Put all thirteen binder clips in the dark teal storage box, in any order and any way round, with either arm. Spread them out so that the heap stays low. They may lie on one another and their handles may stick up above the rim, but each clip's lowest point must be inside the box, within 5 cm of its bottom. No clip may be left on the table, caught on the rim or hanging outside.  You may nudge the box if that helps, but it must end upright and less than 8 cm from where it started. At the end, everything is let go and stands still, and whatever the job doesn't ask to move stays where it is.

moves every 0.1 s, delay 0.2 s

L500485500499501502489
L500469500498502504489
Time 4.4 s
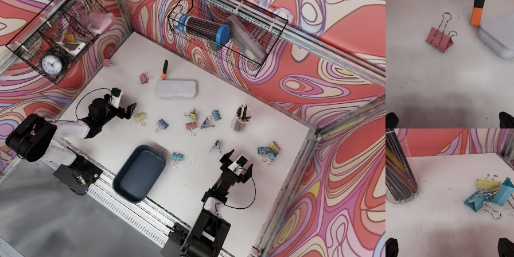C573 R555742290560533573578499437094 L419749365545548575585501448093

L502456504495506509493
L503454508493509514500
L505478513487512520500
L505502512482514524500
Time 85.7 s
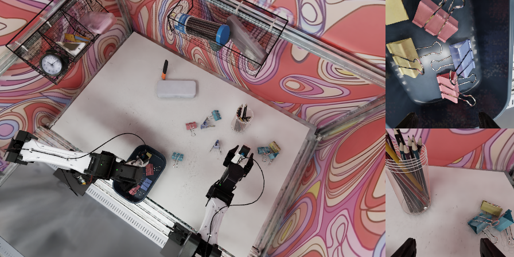C573 R554727296549541577586489450060 L434737267511599488568484429055

R465523519474479503500 L485497542507503499500
R465524518474479503500 L484502542507504499500
R466522518475479502500 L483504542507504500500
R466519517476479502500 L485504542506504500500
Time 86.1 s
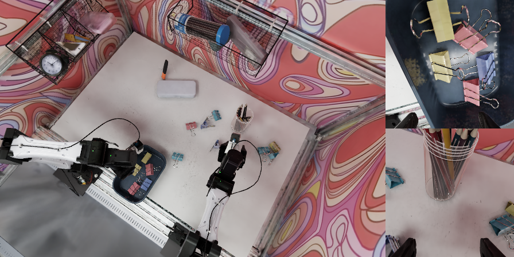C573 R545730304534559573594481472060 L430733280512599494570487429055

R466517516476479502500 L486503541506505499500
R466516515476479502500 L487502541507505499500
R465514514476479502500 L487501540507506499500
R465514513475479502500 L488500540507505499500
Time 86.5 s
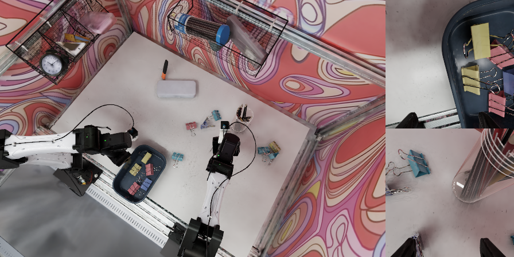C573 R537733312520573565597478495060 L425733293514599500571490430055

R465512512475479503500 L488500541507505499500
R465512510474479503500 L488500540506506499500
R464512507474479503500 L489499540506506498500
R464512505473479503500 L489498540507506498500
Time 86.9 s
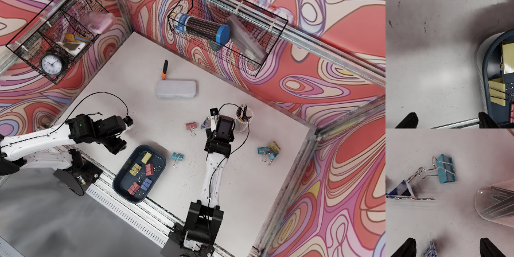C573 R529733322510584553596478517060 L420732306515599506571493430055

R463513503472479503500 L491497541507506497500
R464512501472479503500 L493495542507506496500
R472513490476485503500 L499496530506506496500
R480514479481490504500 L502495528506506496500
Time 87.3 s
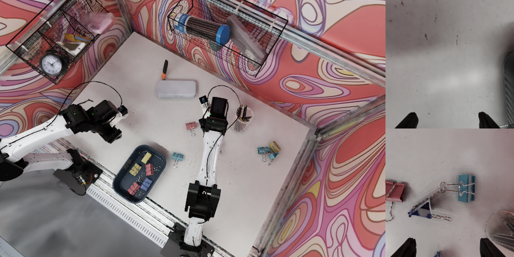C573 R521733333502592539590482539060 L414732318514598510571497430055

R487513472485495504500 L504494528505506496500
R492509479489497503500 L503493531505504496500
R493507486493498503500 L506494525504504496500
R493506488494498503500 L508494521504505495500
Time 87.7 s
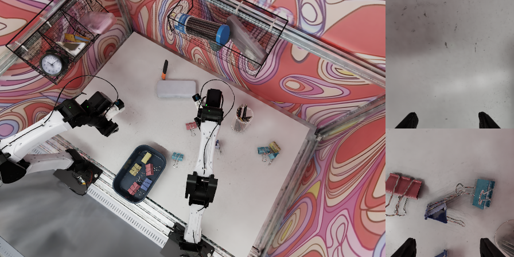C573 R516735332499596527587488549060 L410731326515598514570499429055

R494505492496498503500 L508495519503504495500
R496504494497499502500 L507495521503503495500
R497503497 L507495520503503496500
R498503499 L508495519503503496500
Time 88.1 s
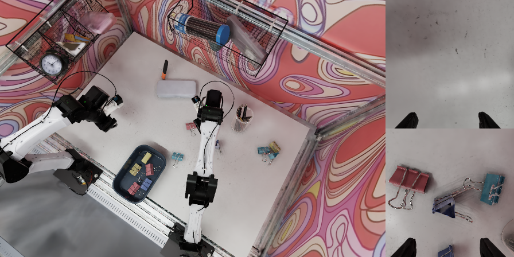C573 R515735329496597523586492550060 L409731330516598516569500428055

R499502500 L508495518503502496500
R499502500 L507495518503502495500
R500502501 L507495517503502495500
R500502501 L508495515502502496500
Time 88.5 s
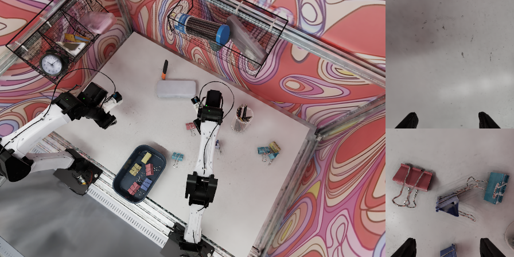C573 R515736329495598521586493551060 L408730333516597517569501427055

R500502501 L510496512502502496500
L510496511502502496500
L509497509502502496500
L509497509502502496500
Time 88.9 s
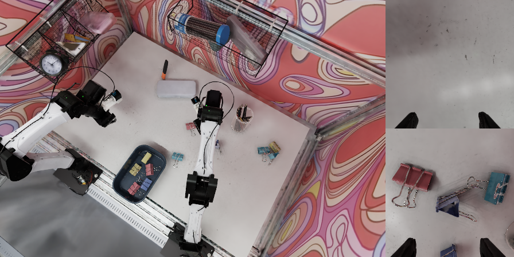C573 R515736329495598521586493551060 L408730335516597517569501427055

L508497508501501496500
L506498506
L503499503
hold
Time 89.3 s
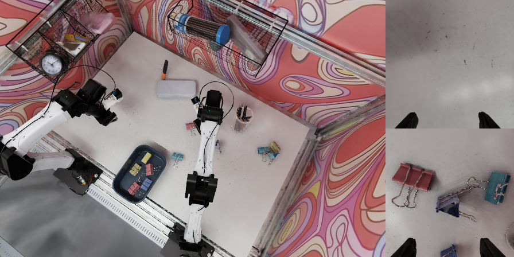C573 R515736329495598521586493551060 L410729337519596518568500426055

hold
hold
hold
R499510503
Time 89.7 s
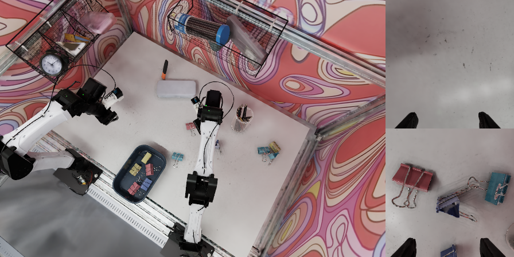C573 R514736329495598521586493551060 L410729337521596518567499426055

R497521506500501500500
R496529507
R497530508499502501500
R499525508
R501514507
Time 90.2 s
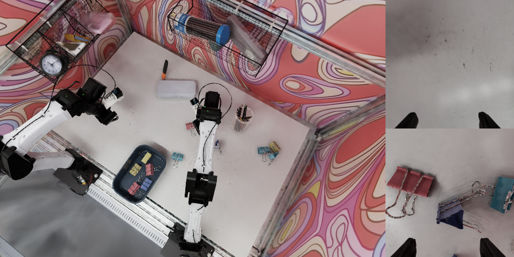C573 R513742330495598520586494551060 L410729337521596518568499426055

R501510504
R500509504
R500511502
R500511502
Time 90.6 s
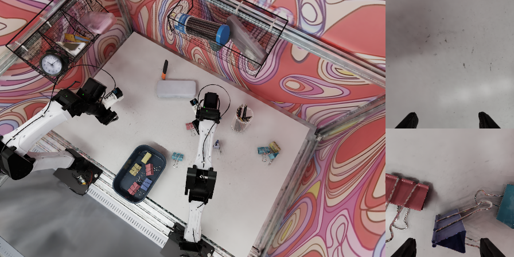C573 R513748332495598520586494551060 L410729337521596518568499426055

R500512501
R499511502
R499511501
R499508501
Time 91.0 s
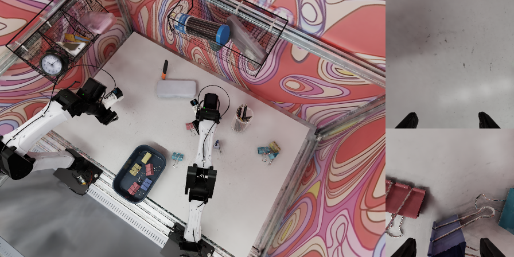C573 R513750333495598521586493551060 L410729337521596518568499426055

R499506500
R500503499
R500502498
R500502498
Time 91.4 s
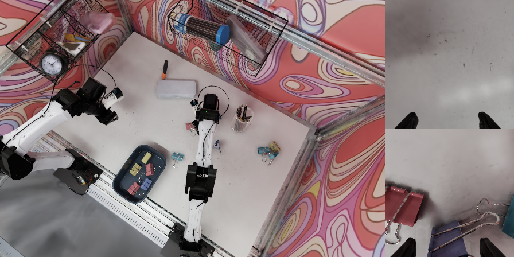C573 R513752333495598521586493551060 L410729337521596518568499426055

R499502498
hold
hold
R500500499500501500460
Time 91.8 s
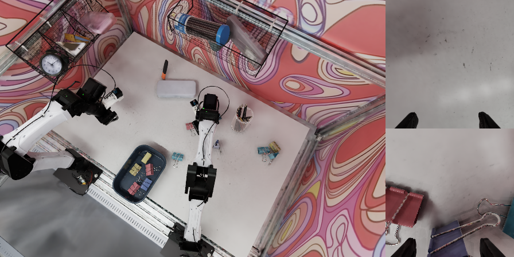C573 R513753333495598521586494550060 L410729337521596518568499426055

R500500500500500500460
R500499500500500500460
R500499500500500500470
R500498500500500500470
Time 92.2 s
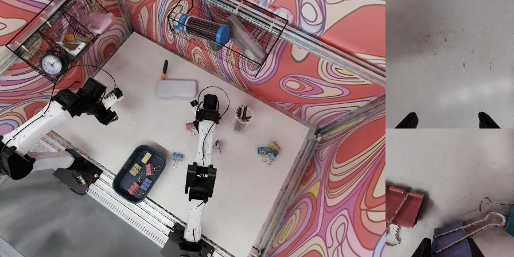C573 R513753333495598520587494549031 L410729337521596518568499426055

R500499500500500500470
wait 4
R500481500
R499464499
R494451496
R489449489
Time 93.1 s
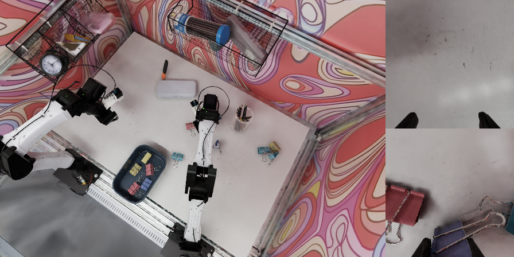C573 R513750333495598520587494549031 L410729337521596518568499426055

R481460477498499501490
R477460471499498501490
R474460468501498501490
R473462469503498501490
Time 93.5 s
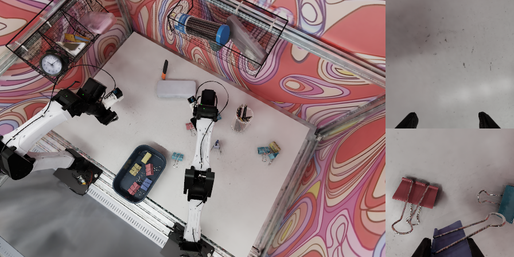C573 R509742330494598518586496550031 L410729337521596518568499426055

R472470470504498501490
R471477472504498501490
R470481475505498501490
R470481477505498501490
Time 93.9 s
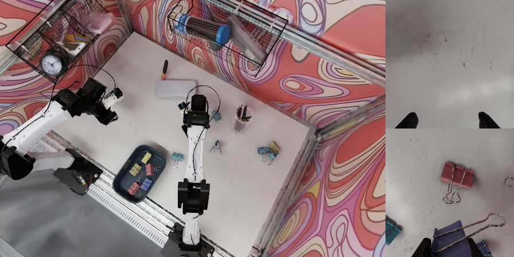C573 R500734319493598516585498553031 L410729337521596518568499426055

R470481477506498501490
R471481477506499501490
R471482477506499501490
R470484478506499501490
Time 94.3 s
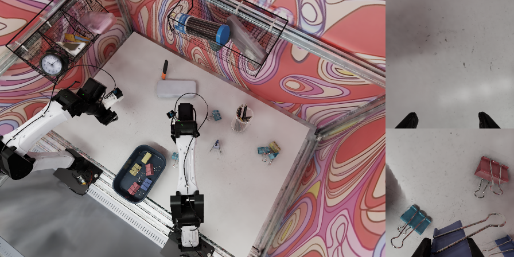C573 R489732310491598515582499557031 L410729337520596518568499426055

R470486478505500501490
R470487478505500501490
R470488479505500501490
R470489479505500501490
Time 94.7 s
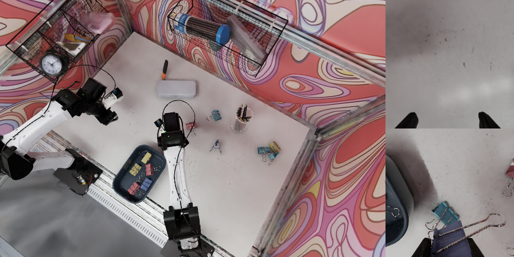C573 R478730301489598515580500560031 L410729337520596518568499426055

R470490479505500500490
R471492480505500500490
R471493480505501500490
R471494481505501501490
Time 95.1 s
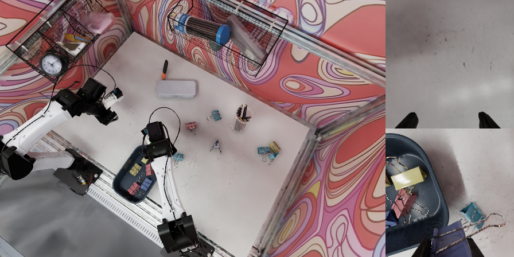C573 R464729291487598515577501563031 L410729337520596518568499426055

R470494482505501501490
R469494483505501501490
R469495484506501501490
R469496485506501502490
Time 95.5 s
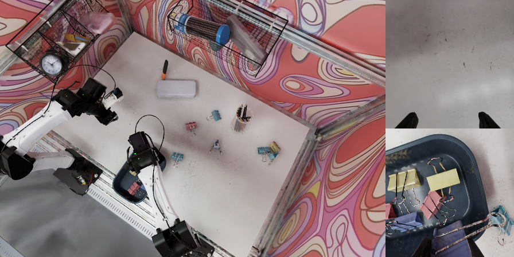C573 R453730283486598514575501566031 L410729337520596518568499426055

R469497485505502502490
R468497487506502502490
R468500488506502502490
R468505488505501502490
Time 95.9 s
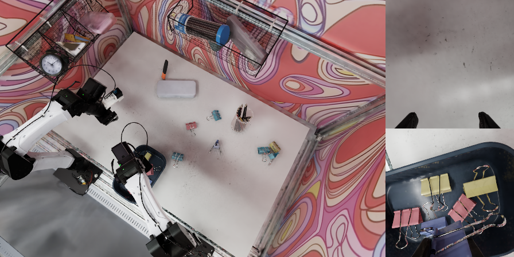C573 R442732277485598514573502568031 L410729337520596518568499426055

R471512490504501502490
R472519492504501501490
R480528497503502500490
R488530501504503500490
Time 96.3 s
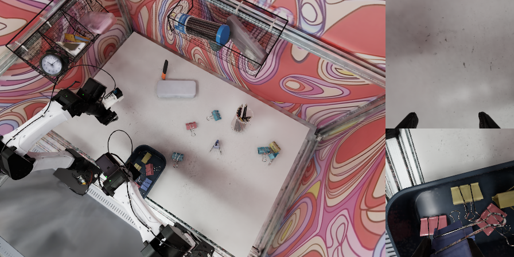C573 R431734270482597515571502570031 L410729337520596518568499426056

R494526506504503501490
R496514509505503501490
R495510510506502502490
R497510509505501501490
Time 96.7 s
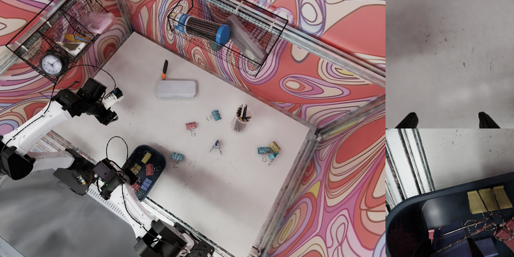C573 R427743267483598514572503569031 L410729337520596518568499426056

R499513507504501500490
R500512507504501500490
R500511507504501500490
R500510507504501500490
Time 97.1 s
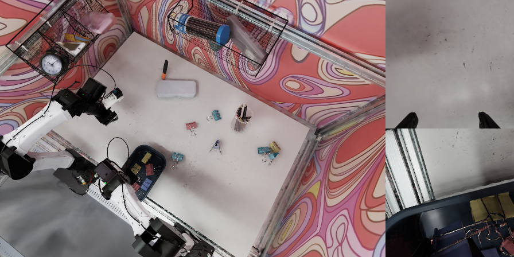C573 R427747267482597515572503569031 L410729337520596518568499426056

R500509507504501500490
R500509507504501500490
R501507506504501499490
R501504507504501499490
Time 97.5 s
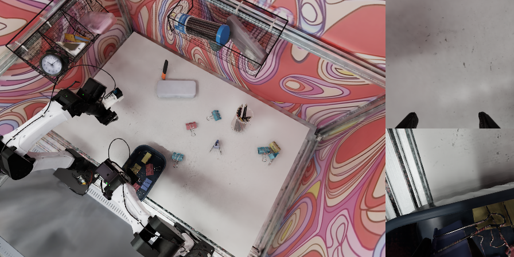C573 R426750267482597515572503569031 L410729337520596518568499426056

R501502506503501499490
R501501506503501499490
R501501506503501499490
R501501506503501500490
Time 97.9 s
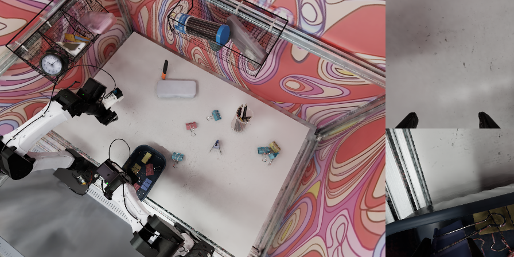C573 R426751268482597516572502569031 L410729337520596518568499426056

R501500505503500500514
R501500503502500500513
R502500502501500500511
hold
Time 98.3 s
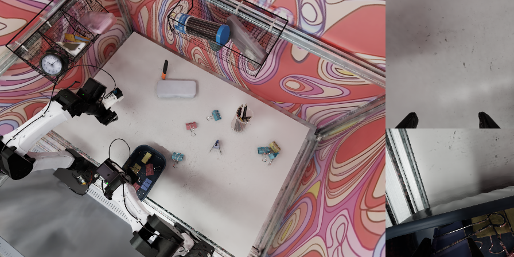C573 R426751269482597518573501569036 L410729337520596518568499426056

hold
hold
hold
hold
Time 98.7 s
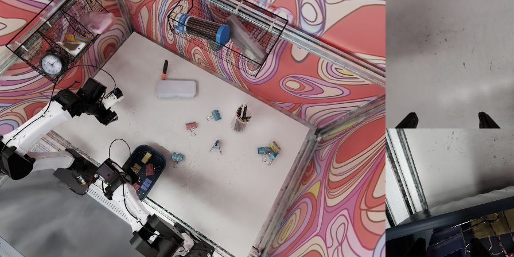C573 R426751269482597518573500569042 L410729337520596518568499426056

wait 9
R499482499
R499464500
R504450503501500500516
R507442507502500501516
R522456508500498499509
R535473510498496496500
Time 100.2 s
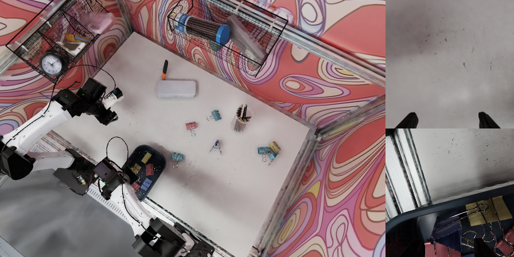C573 R426743269482597519572500569052 L410729337520596518568499426056

R543489511496494494500
R543495511496492494500
R540497511497490496500
R538498511498489496500
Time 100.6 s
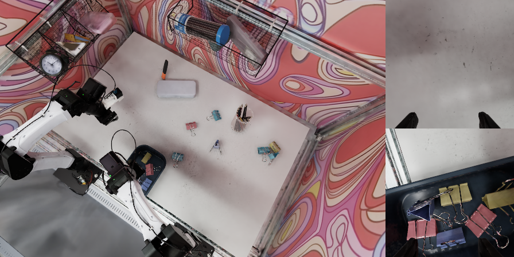C573 R437735274485597518571498570056 L410729337520596518568499426056

R538500510498488496500
R539503509497488496500
R540504509497488496500
R539503510497488496500
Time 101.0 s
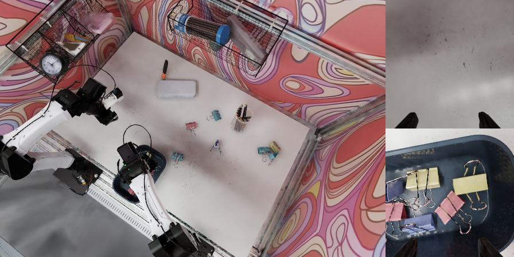C573 R450734279488598516566496575056 L410729337520596518568499426056

R538502510497488496500
R538503510496488497500
R538503511496488497500
R537503513496488497500
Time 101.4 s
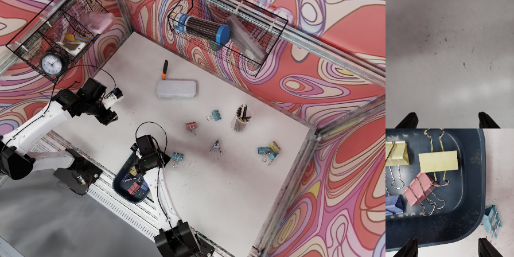C573 R463735284492599514560494580056 L410729337520596518568499426056

R535503515496487497500
R535503515496487496500
R536503515496488496500
R537503515496488496500
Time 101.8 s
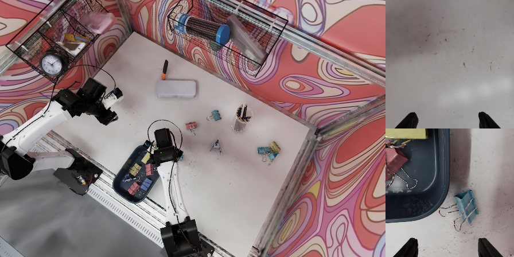C573 R477735289494599512552493585056 L410729337520596518568499426056

R539503515496488496500
R540503515496489495500
R540503514496489495500
R540503514495489495500
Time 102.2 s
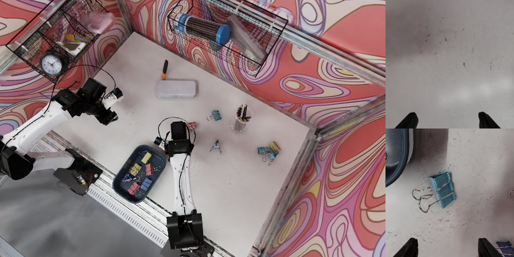C573 R489736294497599510544492589056 L410729337520596518568499426056

R540503514495489495500
R541503514495489495500
R541503512494489495500
R541503512494489495500
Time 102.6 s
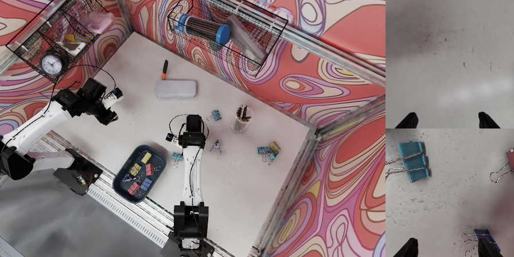C573 R502735300500600510536491593056 L410729337520596518568499426056

R538503511494490495500
R533504508494490496500
R527504505494492497500
R517505501494494498500
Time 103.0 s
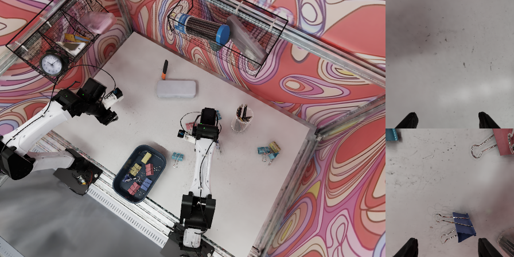C573 R515735306505599509528490596056 L410729337520596518568499426056

R514505500494495499500
R513506500494496499500
R514506501495497499500
R514507500495498499500
